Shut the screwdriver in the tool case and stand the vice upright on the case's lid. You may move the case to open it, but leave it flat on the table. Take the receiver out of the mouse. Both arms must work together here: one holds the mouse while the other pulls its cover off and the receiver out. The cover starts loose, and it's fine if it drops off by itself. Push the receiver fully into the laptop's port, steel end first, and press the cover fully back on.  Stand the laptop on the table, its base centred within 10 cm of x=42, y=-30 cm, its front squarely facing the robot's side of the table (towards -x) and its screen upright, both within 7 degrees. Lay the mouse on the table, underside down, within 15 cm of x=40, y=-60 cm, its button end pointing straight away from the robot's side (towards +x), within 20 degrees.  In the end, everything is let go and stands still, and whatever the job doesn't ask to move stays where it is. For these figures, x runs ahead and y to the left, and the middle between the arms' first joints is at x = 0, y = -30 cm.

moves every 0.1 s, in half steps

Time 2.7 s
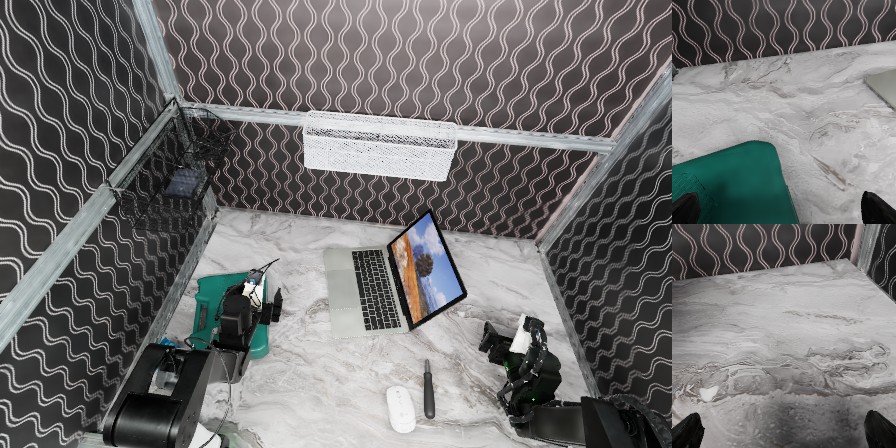C548 R613705346520538590597507476093 L451702370504530595599509493093

R485498496498496500500 L498500498496504502500
R471496491496494502500 L496500496494506505500
R446492482494488503500 L495498494489514511500
R425488476492484503500 L491490495488520515500
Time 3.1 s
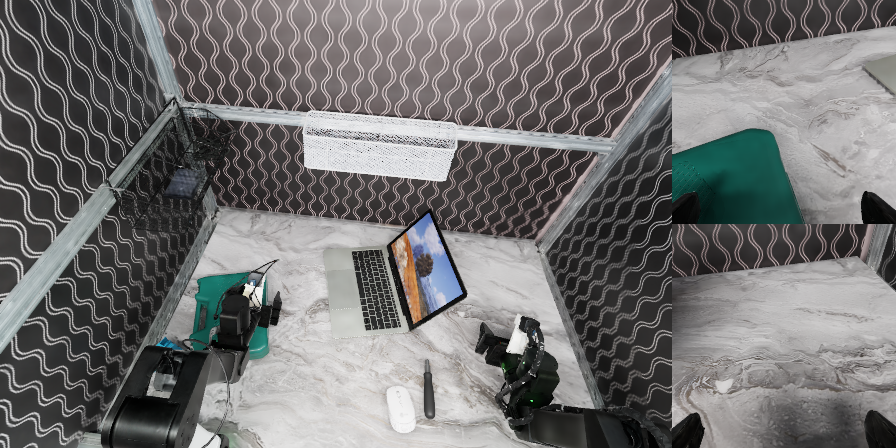C548 R608704345515539591598507480093 L450704369506536593599511490093

R429494474492486503500 L494484497488522515500
R430502471488488503500 L498486496486524516500
R430510467484490504500 L499494490482528516500
R424508464482488504500 L499496488480530518500
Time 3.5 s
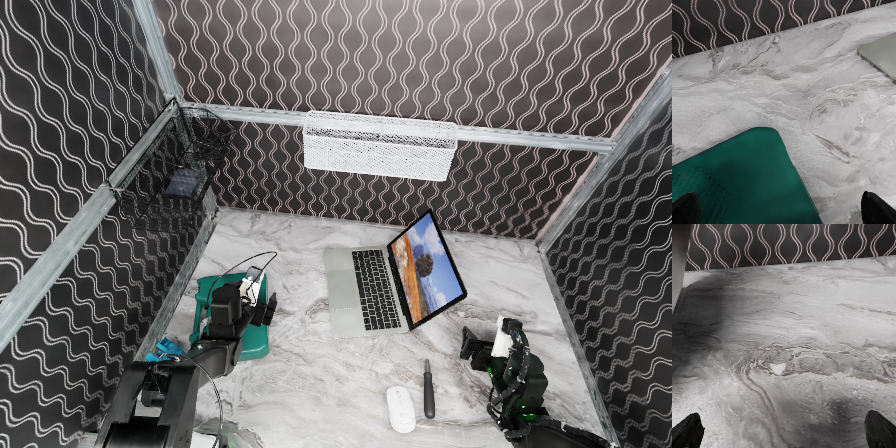C548 R594701342505541591599508491093 L448702368511543590597516480093

R424504464484488502500 L498494486480530518500
R428508464482490500500 L500494486480532518500
R428508466482490498500 L500496484480532516500
R428502470486490498500 L498496482480532516500
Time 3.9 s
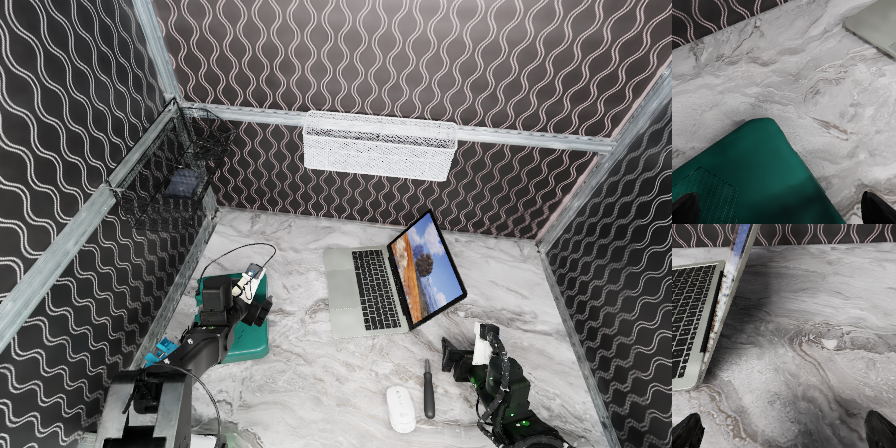C548 R579702335494548588600507502093 L446702368518553583592522466093

R429488474490490497500 L500494480479534514500
R429482478492492497500 L500490480479534514500
R429476480494492497500 L500490478479534514500
R429476480495492494500 L499494476479534514500
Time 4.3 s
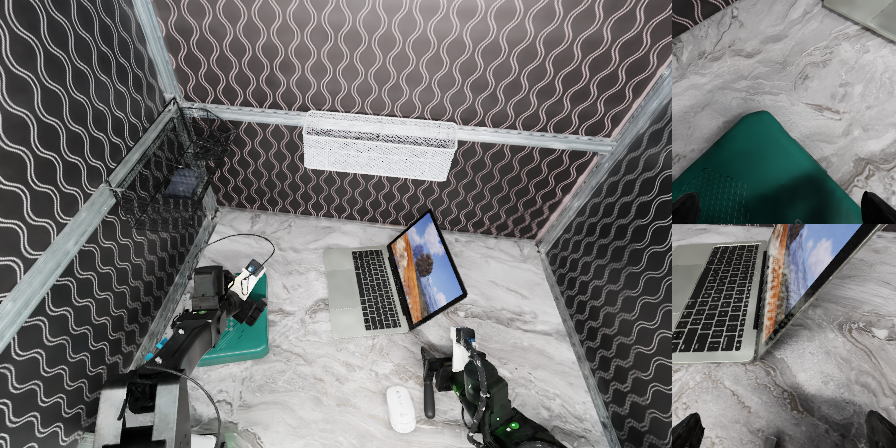C548 R564701330486553584599505513093 L445699367524561575584525453093

R431478479495492494500 L499500472477534515500
R429478480497492494500 L495506470475534513500
R427480480497492494500 L495506468475534513500
R427482480497492494500 L492506467475534513500
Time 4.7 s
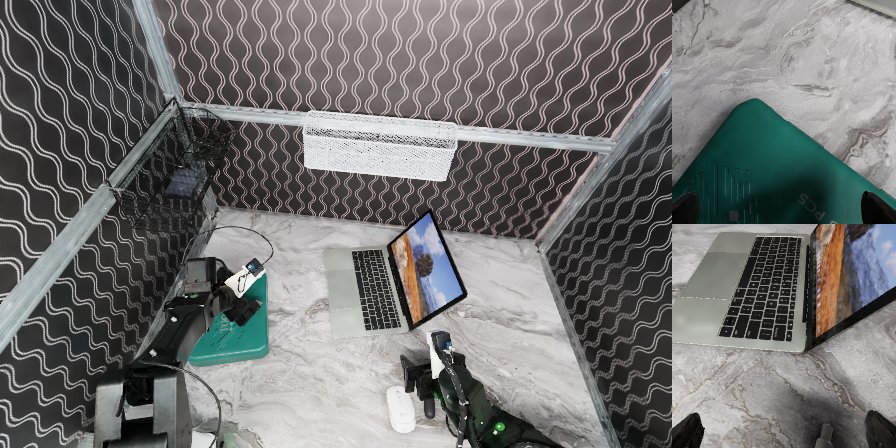C548 R551700326479556580597503523093 L442699365528570565575527439093

R426478482499492494500 L489504459475534513500
R426476482499490494500 L485504455473534515500
R436478487501492494500 L485504455475532513500
R451480489502496496500 L478506446471534515500
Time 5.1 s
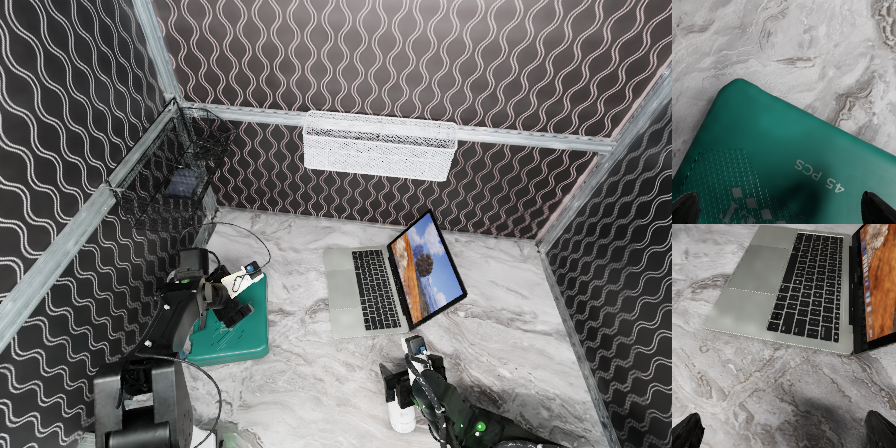C548 R538698322474558577595500532093 L439698362529579554563526427093

R461482492504498496500 L467508437470536517500
R475484497 L453510425466538522500
R488484503 L444514416464540524500
R497484506504504502500 L442518408462540522500
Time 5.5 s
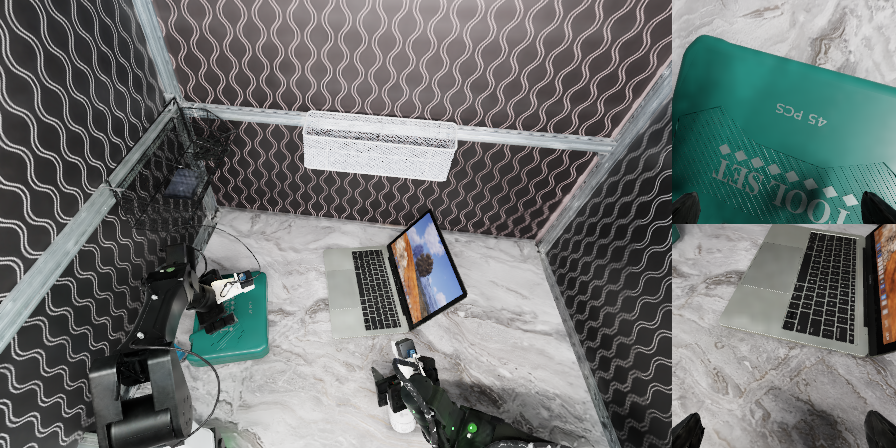C548 R534698320473558577594498535093 L431699355527588539548523416093

R499484508 L442518408462538520500
R499484506 L455514418468532516500
R497484506 L462512428471530513500
R497484506 L469508435475526509500
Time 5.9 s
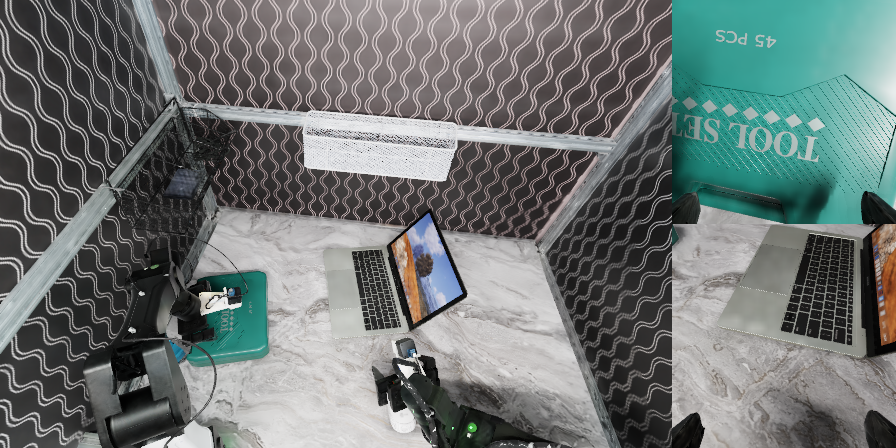C548 R534697321474557578594497534093 L422701346522594525534516407093

R496488504 L472506445479520506500
R500494502 L476504450480516504500
L483502458482514504500
L488500463484512502500
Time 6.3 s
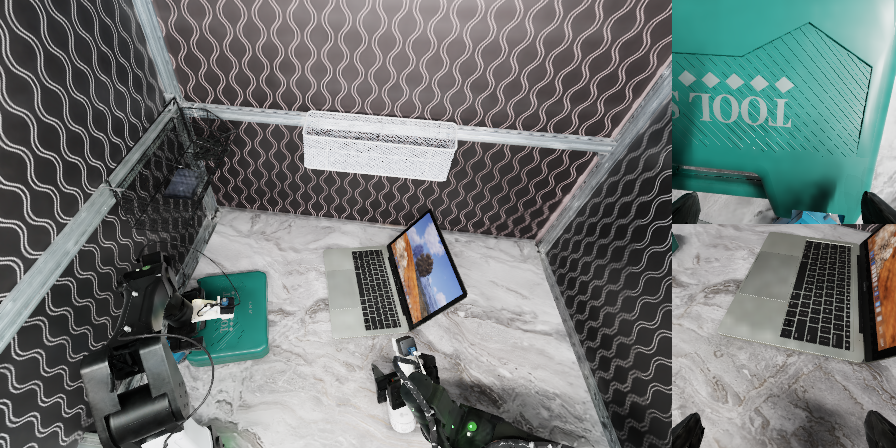C548 R534696321474557578594498533093 L418702342519597518527512404093

L490500467486510500500
L491498469486508500500
L491500469486508500500
L491500469486508500500
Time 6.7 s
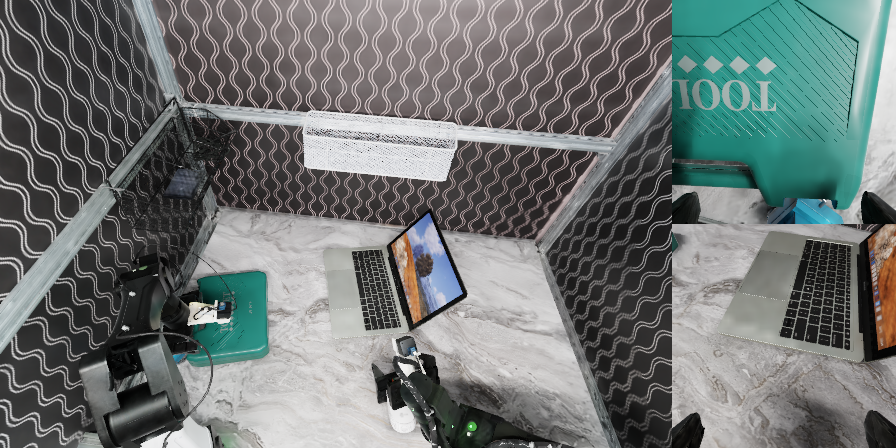C548 R534696321474557578594498533093 L416703340517598514523510403093

L493498471488506497500
L497498474487504495500
L502496478489502495500
L506496481489502495500
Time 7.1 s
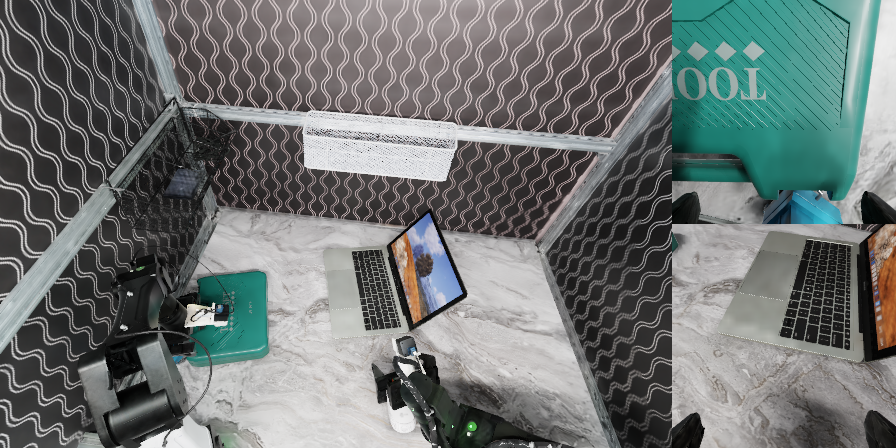C548 R534696321474557578594498533093 L415703338516598512521509403093

L506496481491502495500
L506496481491502495500
L506496483491502495500
L506496485491500495500
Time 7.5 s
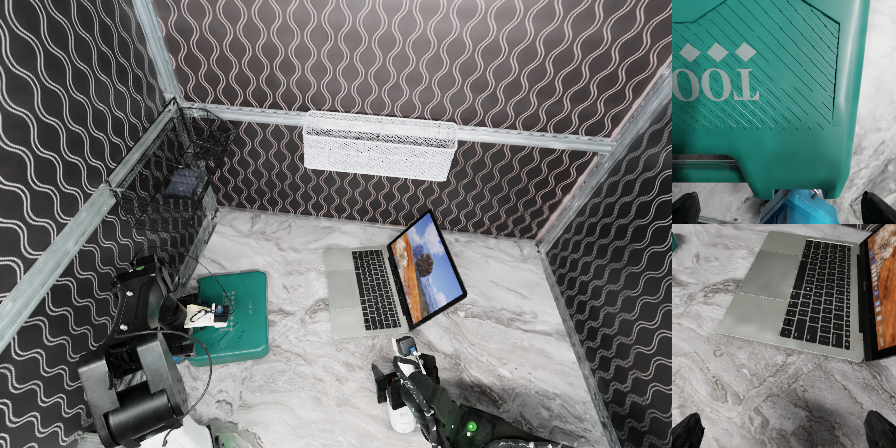C548 R534696321474557578594498533093 L415703337517598510521507402093

L505496487493500495500
L503498492
L504500496
hold
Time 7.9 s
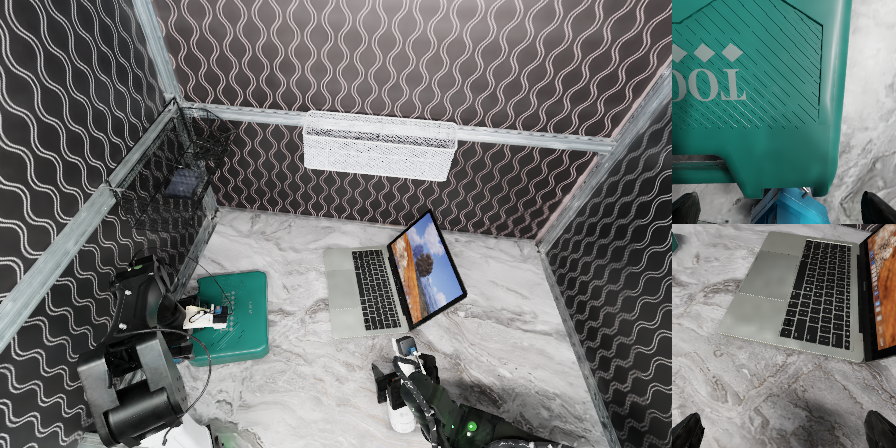C548 R534696321474557578594498533093 L415702336518598508521504402093

hold
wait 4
L502506502
L502512502
L504524500
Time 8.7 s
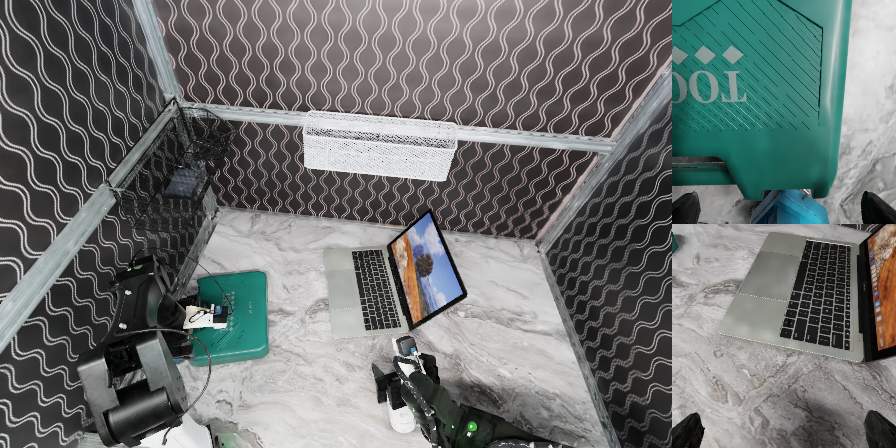C548 R534696321474557578594498533093 L415703336519598508521504402093

L504534500
L506538497
L504532502
L502528504
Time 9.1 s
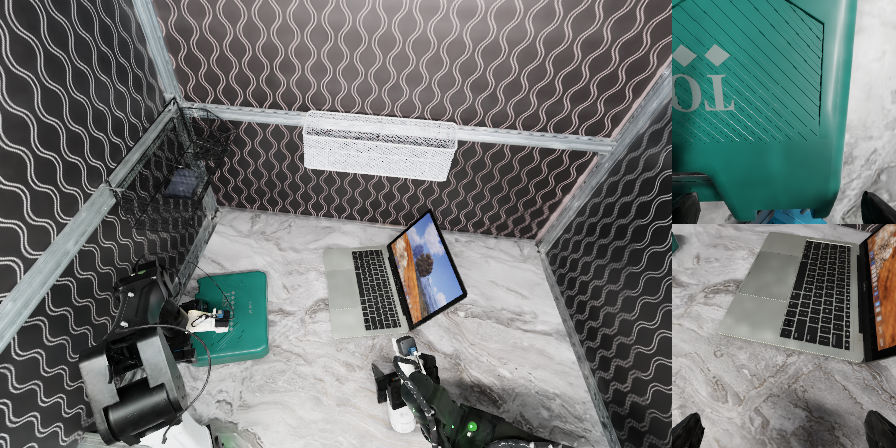C548 R534696321474557578594498533093 L416707335519598507521503402093

L502526504
L502526502
L504524500
L504522500
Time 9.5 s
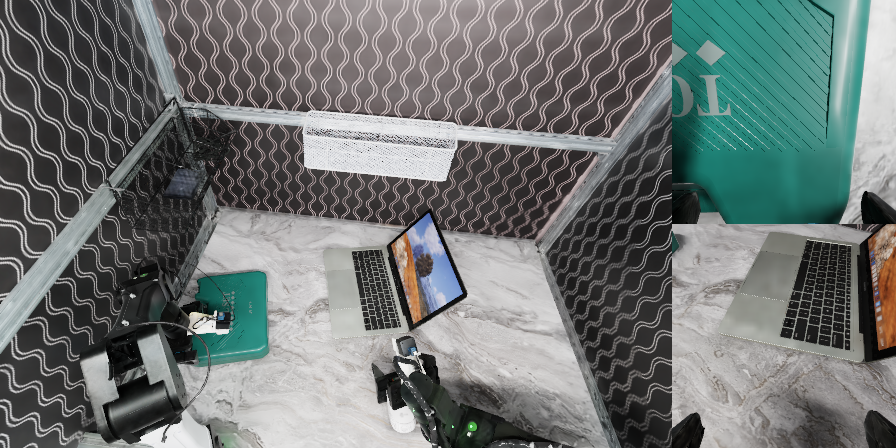C548 R534696321474557578594498533093 L416709335519598508521504402093

L504518500
L502514502
L504510500
L504510500
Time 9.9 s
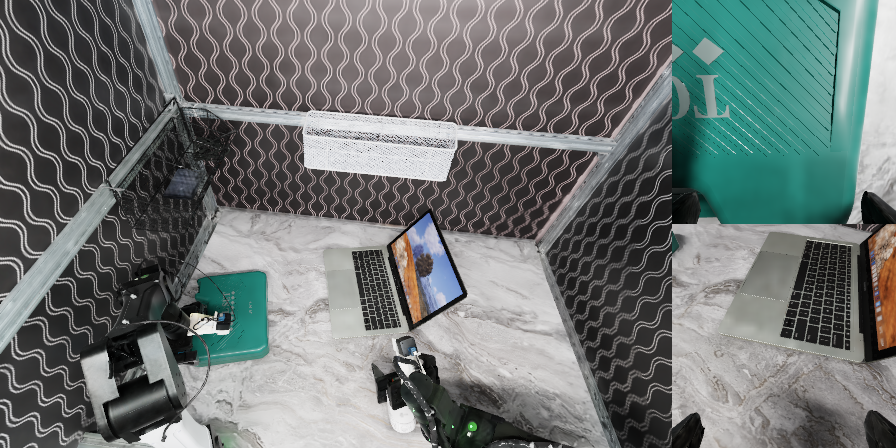C548 R534696321474557578594498533093 L415710336519598508521504402093

L504508500
L504508498
L504508498
L504504500
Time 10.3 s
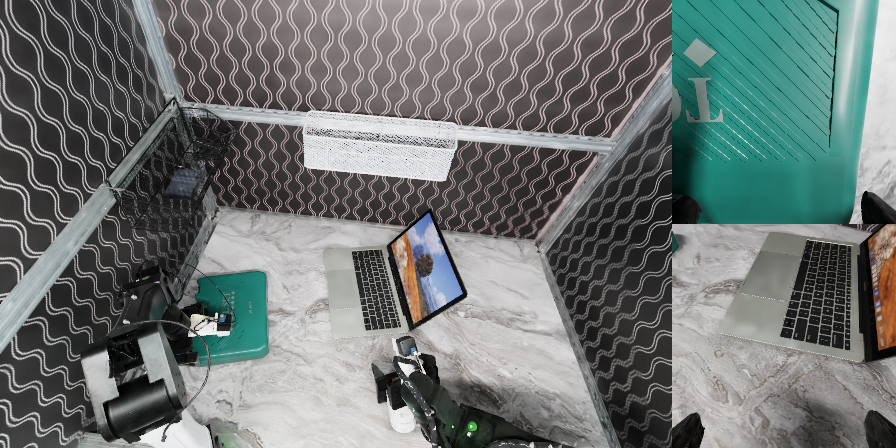C548 R534696321474557578594498533093 L416711335519598508521504402093

hold
hold
hold
hold
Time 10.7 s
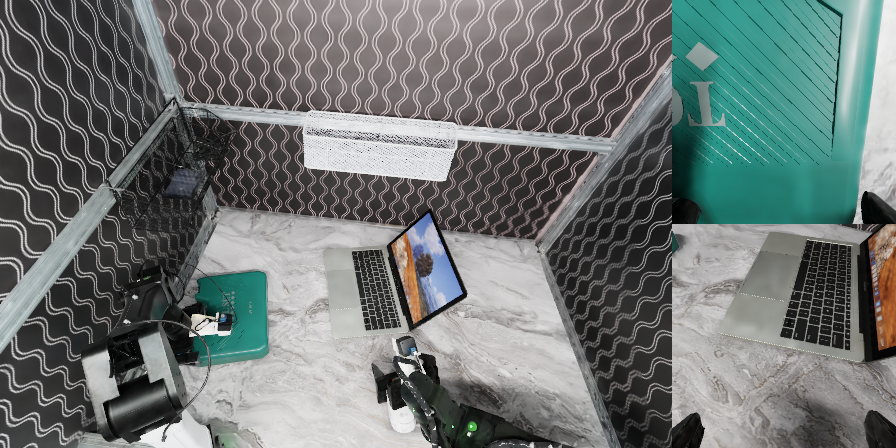C548 R534696321474557578594498533093 L416711336519598508521504402093

hold
L500500500500498500460
L500500498500498500460
L500500500500500500460
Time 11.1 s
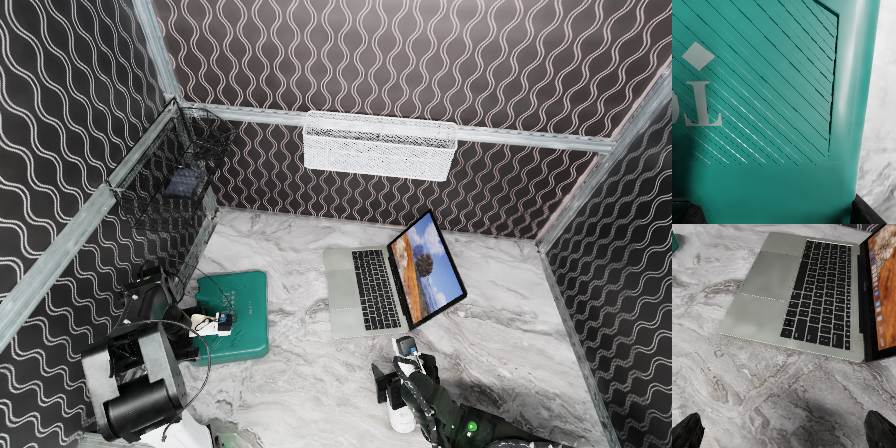C548 R534696321474557578594498533093 L416711335519598508521504402074

L500500500502500500460
L500500500502500500460
L500500500502500500460
hold
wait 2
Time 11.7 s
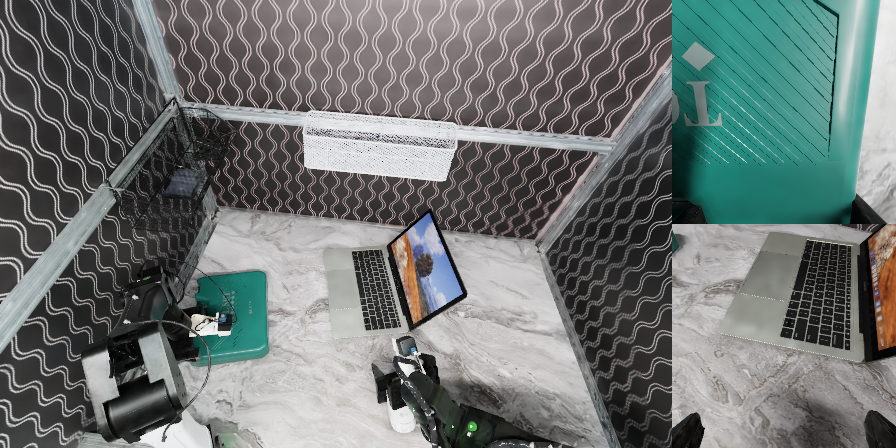C548 R534696321474557578594498533093 L416711335519598508522504402074

hold
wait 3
L504498502500498502490
L508496501500494502490
L516492500499486506490
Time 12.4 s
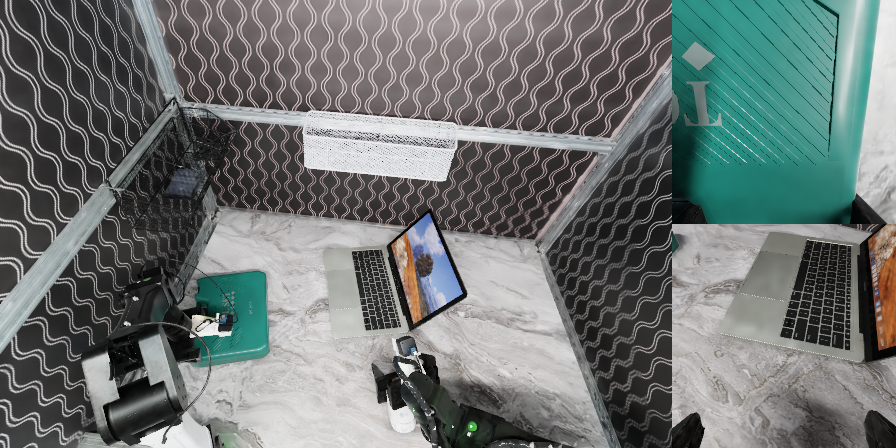C548 R534696321474557578594498533093 L417711335518598508523504403074

L524488499499482508490
L532484500499474510490
L532480498497470512490
L534480498497462512490
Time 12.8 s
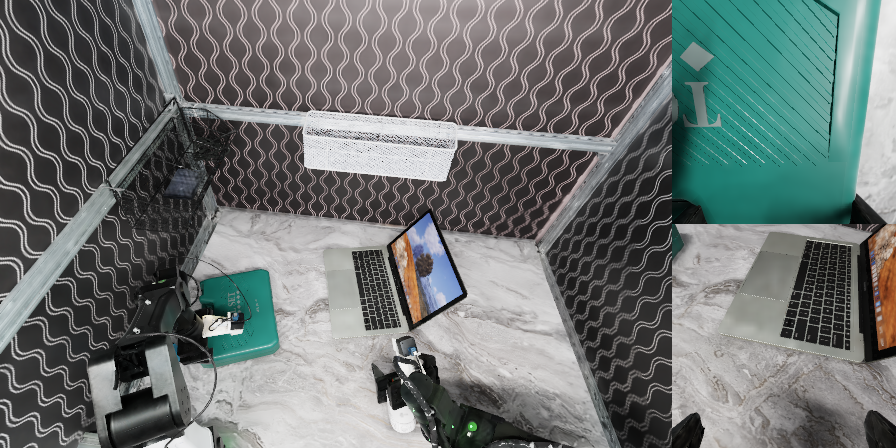C548 R534696321474557578594498533093 L424711334516598509532504405074

L534480498498456514490
L536482500497448512490
L538484502497444512490
L537486506499440510490
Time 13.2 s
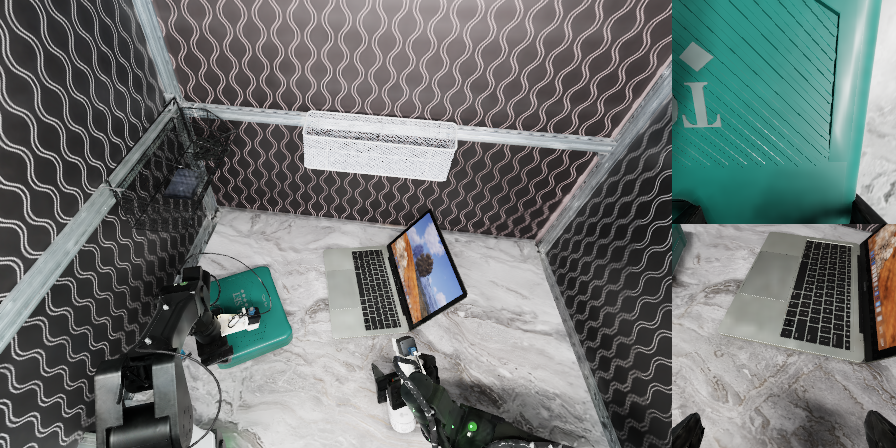C548 R534696321474557578594498533093 L433710333513599510548503412074

L537488508499436510490
R484504504502502500500 L535488510499434510490
R471508509504504500500 L536486512499432512490
R444512518508506501500 L530486515499436512490
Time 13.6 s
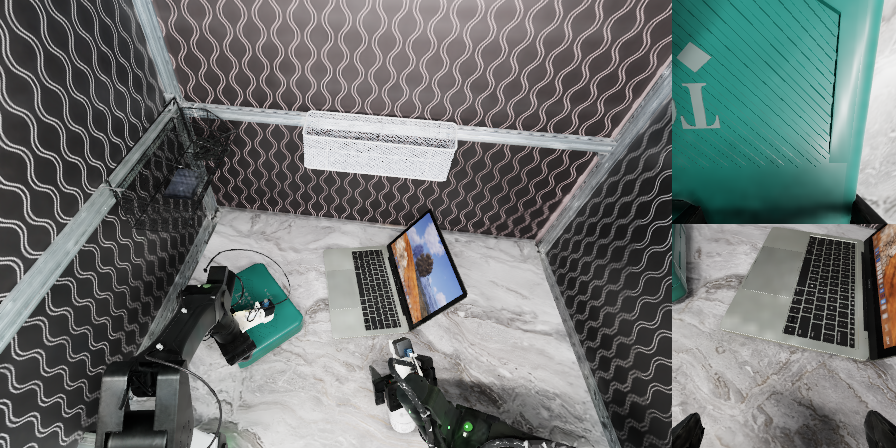C548 R532698321475558578594496534093 L443710333511599512567502426074

R425506528515510506500 L524486515499438512490
R423496533519512510500 L514486517499446512490
R422490537522514514500 L512484519497448512490
R420488539524516515500 L513482523498450514490
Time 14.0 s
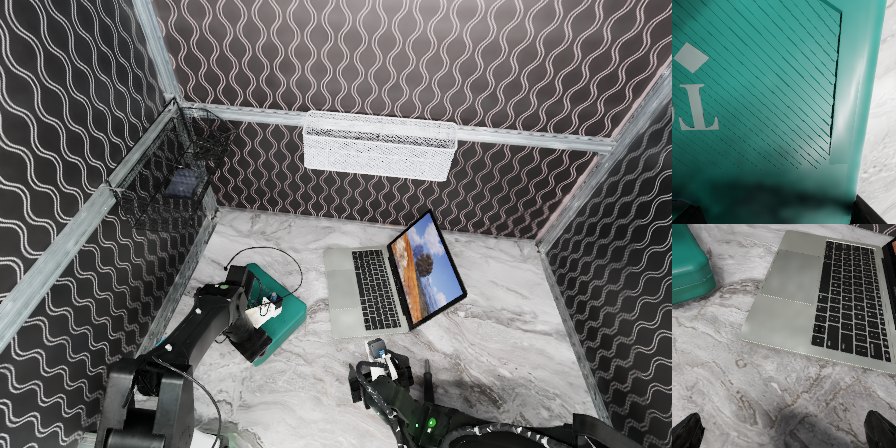C548 R520702324476554581595493532093 L449710333507599513581502441074

R414490540524516515500 L515480527496452515490
R414494538522516516500 L517478528494454515490
R416496537522518514500 L517476530494454515490
R416498537522518514500 L515476529492454515490
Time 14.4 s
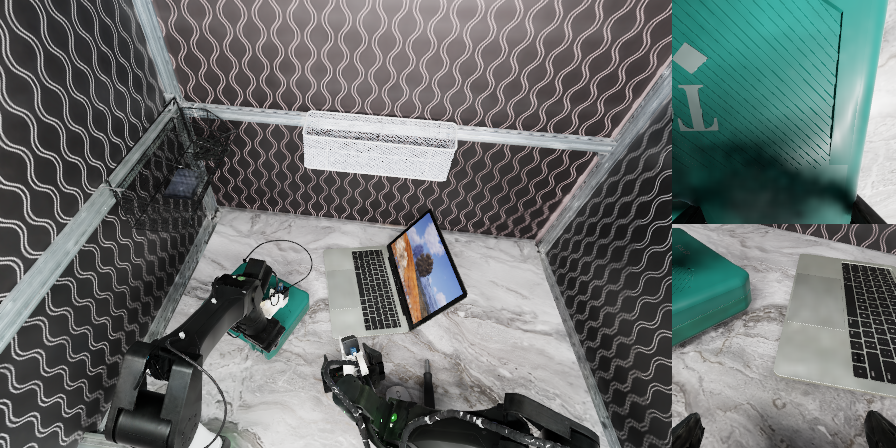C548 R506703330478546586596494527093 L456708337504599510589501455074

R417504533522518514500 L515474527490456515490
R419508531519518512500 L513474527490456515490
R421510531519518512500 L511474525488456515490
R421510531517516510500 L511476525488456515490
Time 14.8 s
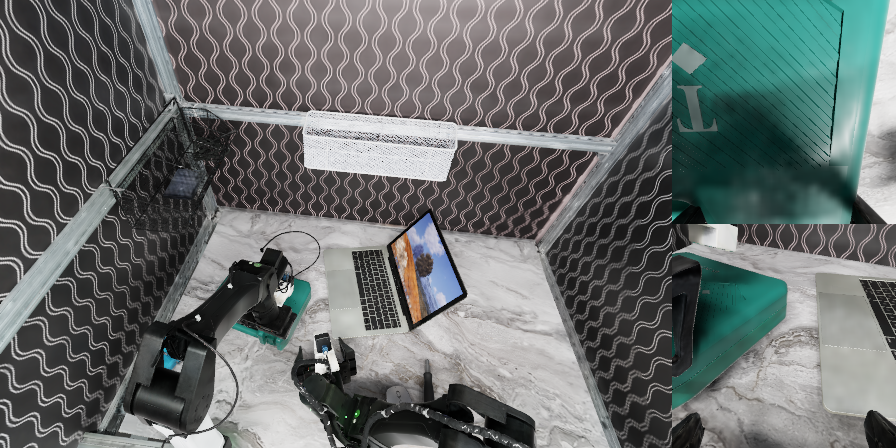C548 R491705335481537591598497522093 L462706341501600506596501471074

R429512528515516510500 L509476523488458515490
R440514523513514507500 L506478519488462515490
R458514517511512505500 L499480512490468515490
R467514514508510501500 L499480510489472513490
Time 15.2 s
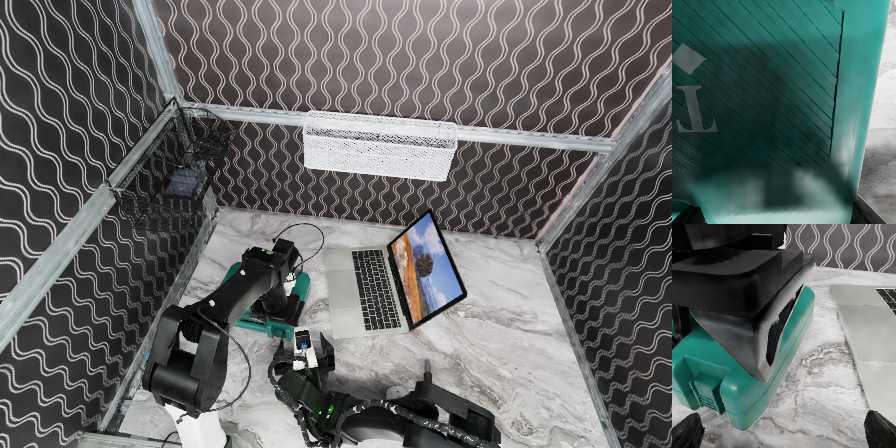C548 R481706339484531594599500517093 L466705344499600502599501485074

R471516511506508501500 L497480508489474513490
R473516509506508499500 L497480508489476513490
R476520505504506498500 L495482509491478513490
R482522504504506496500 L494482505491480513490
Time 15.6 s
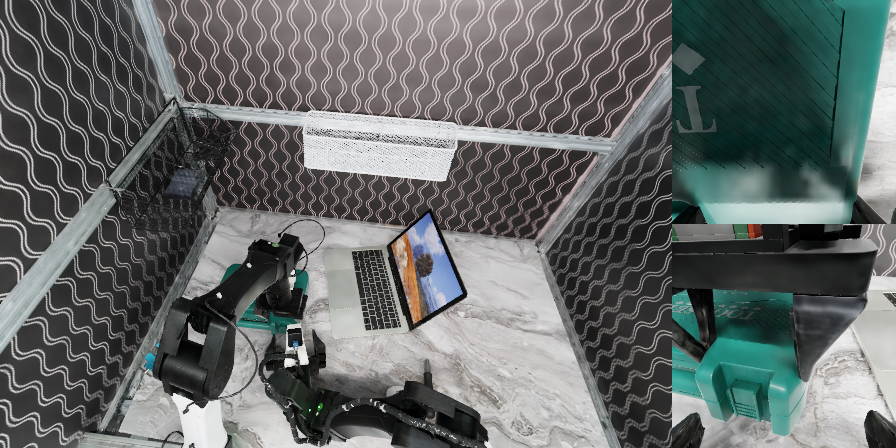C548 R476705341485528595599503515093 L468704346498600498600502494074

R484524504501504494500 L492482505493482513490
R492524501501504494500 L490484501493486511490
R492526501499504492500 L492484503493486511490
R490526501499504492500 L494482505493486511490
